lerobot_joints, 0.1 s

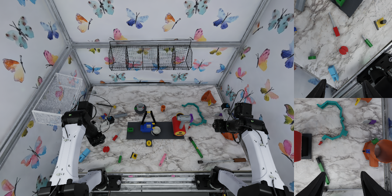R joints -14 61 60 -61 -6 -12, 246 -347 191, 47 0 -88, -1 -100 -1, 65. L joints 6 66 71 -88 7 57, 179 308 201, 12 -10 -99, -78 -62 -4, 60. Camera -114 60 881, 63 0 -77, -1 -100 0
{"right_j1.pos": -14.4, "right_j2.pos": 61.2, "right_j3.pos": 59.6, "right_j4.pos": -60.7, "right_j5.pos": -6.4, "right_j6.pos": -12.5, "right_grip.pos": 71, "left_j1.pos": 6.2, "left_j2.pos": 66.2, "left_j3.pos": 70.8, "left_j4.pos": -88.1, "left_j5.pos": 6.7, "left_j6.pos": 57.4, "left_grip.pos": 65}

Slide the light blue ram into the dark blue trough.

{"right_j1.pos": -14.4, "right_j2.pos": 61.2, "right_j3.pos": 59.6, "right_j4.pos": -60.7, "right_j5.pos": -6.4, "right_j6.pos": -12.5, "right_grip.pos": 70, "left_j1.pos": 13.4, "left_j2.pos": 59.1, "left_j3.pos": 66.3, "left_j4.pos": -89.7, "left_j5.pos": 8.3, "left_j6.pos": 60.1, "left_grip.pos": 65}
